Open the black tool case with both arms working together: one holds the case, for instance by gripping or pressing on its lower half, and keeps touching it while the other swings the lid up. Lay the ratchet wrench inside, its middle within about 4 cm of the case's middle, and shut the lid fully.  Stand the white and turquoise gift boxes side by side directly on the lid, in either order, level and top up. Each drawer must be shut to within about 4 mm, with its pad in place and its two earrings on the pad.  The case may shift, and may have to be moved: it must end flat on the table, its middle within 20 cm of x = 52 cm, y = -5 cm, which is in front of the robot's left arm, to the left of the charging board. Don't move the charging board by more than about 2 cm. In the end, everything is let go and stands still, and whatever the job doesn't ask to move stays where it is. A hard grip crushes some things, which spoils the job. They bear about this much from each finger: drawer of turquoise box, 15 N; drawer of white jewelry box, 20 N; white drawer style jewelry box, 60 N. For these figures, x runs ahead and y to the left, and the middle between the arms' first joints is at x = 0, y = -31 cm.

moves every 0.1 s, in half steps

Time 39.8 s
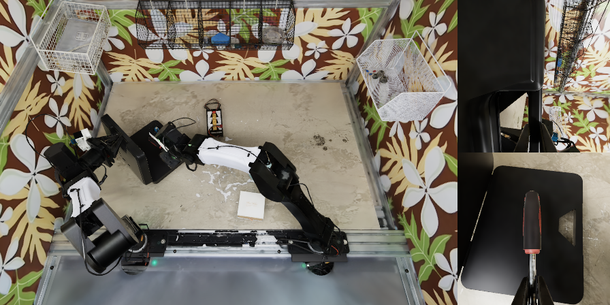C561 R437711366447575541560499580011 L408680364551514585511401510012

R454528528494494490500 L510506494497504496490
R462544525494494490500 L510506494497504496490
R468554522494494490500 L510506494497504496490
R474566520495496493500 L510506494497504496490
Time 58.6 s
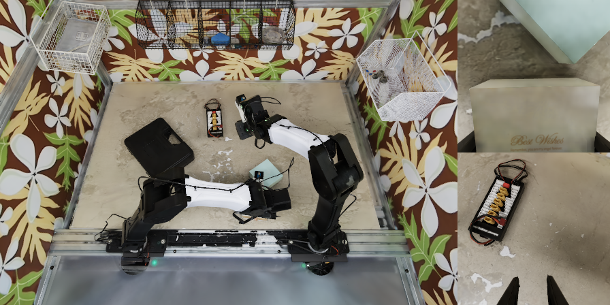C561 R510708393474577558590499543030 L521729318508595529599496485094

L485502512509498509500
L483502511509498509500
L483502511509498509500
L483502511509498509500
L483502511509498509500
L483502511509500509500
L486502511507500508500
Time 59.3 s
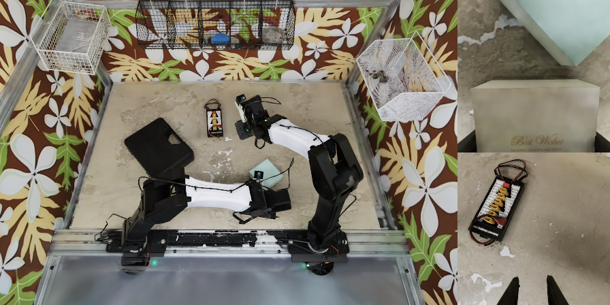C561 R510708393474577558590499543030 L521729319507595531599498486094

L487502507505500507500
L490502506503500506500
L490502506503500506500
L491502504503500506500
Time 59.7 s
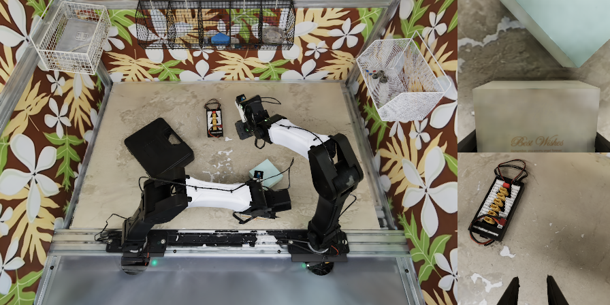C561 R510708393474577558590499543030 L520729319506595531599499486094

L491502504
L491502504
L491502504
L491502504
L491502504
L491502504
L492502503
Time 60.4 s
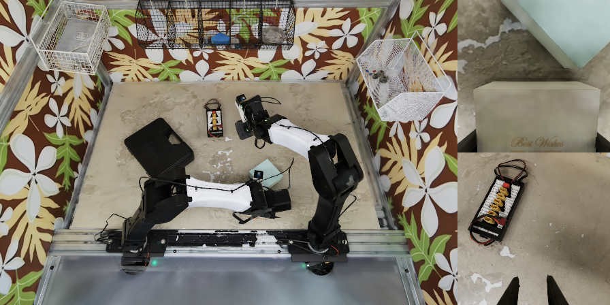C561 R510708393474577558590499543030 L520729319505595532599500486094

L495502502
L495502502
hold
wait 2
L497500501500500500495
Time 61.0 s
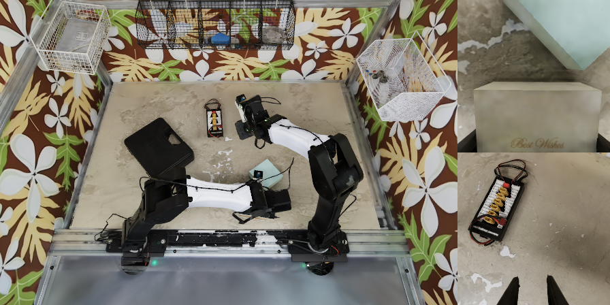C561 R510708393474577558590499543030 L519729320504594533599501486094

L497500501500500500495
L498500499500500500493
L498500499500500500493
L498500499500500500495
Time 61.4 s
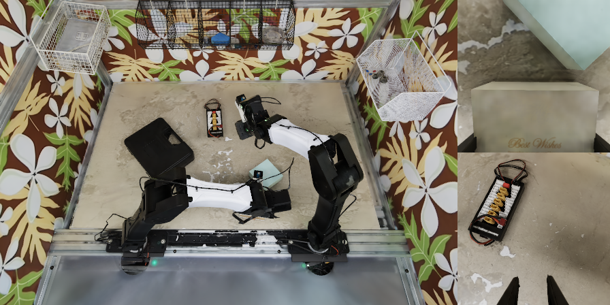C561 R510708393474577558590499543030 L519729320504594533599501486090

L497500501500500500495
L497470501500500500506
L497440501
L498426499
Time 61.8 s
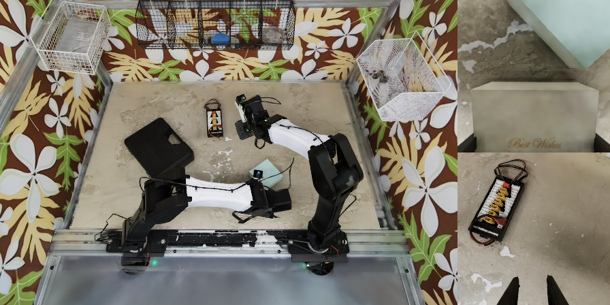C561 R510708393474577558590499543030 L519727320502595532599503486090

L504404500
L502390501
L500390500501500494500
L477394510499504493500
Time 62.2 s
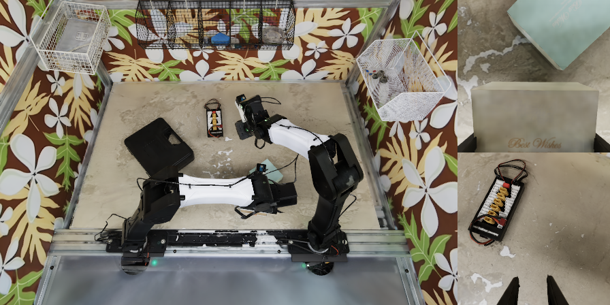C561 R510708393474577558590499543030 L520716320502595533599503486090

L453406521498508495500
L449424521499510497500
L438448533499512497500
L430470536497516496500
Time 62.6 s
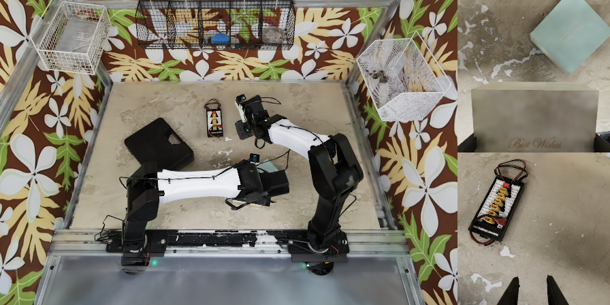C561 R510708393474577558590499543030 L512707324502594533598504483090

L427484536497518496500
L436480541497520492500
L445474541498522486500
L450476540498524486500
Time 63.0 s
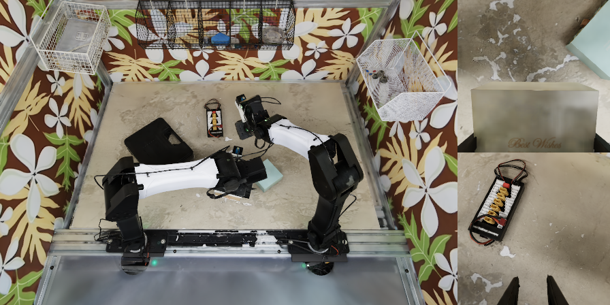C561 R510708393474577558590499543030 L497707331500595532597507477090

L448478539498524486500
L449480541498526486500
L453482539498526486500
L450480540498526486500
